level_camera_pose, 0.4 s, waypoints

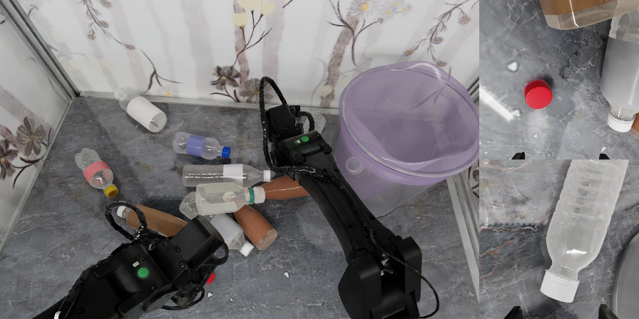R 141 685 394, 26 84 48, 97 -22 -13, 51. L -79 648 108, 22 96 20, 57 -29 77, 45. Camera 751, -1 87 49, 100 1 0
R535671349526584548597478487051 L480662277522596520557471577045

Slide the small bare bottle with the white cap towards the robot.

R537679352524585547597479488050 L480662277522596520557471577046
